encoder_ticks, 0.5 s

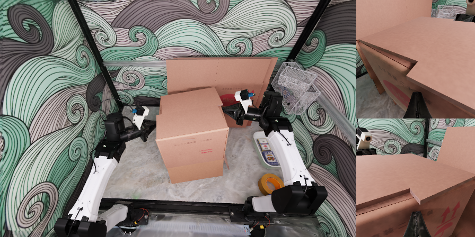R joints -4 82 86 -29 -67 -22, 357 -172 398, 42 89 -17, 90 -43 -1, 0. L joints -7 67 67 -20 48 7, 318 138 362, 54 -81 -22, -81 -57 12, 0. Camera -110 38 911, 64 0 -77, -2 -100 -2
2003,2981,3024,1715,1289,1792,0,1973,2807,2811,1825,2590,2129,0

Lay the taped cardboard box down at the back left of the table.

2051,3055,3055,1808,1293,1833,0,2026,2975,2946,1906,2790,2200,0
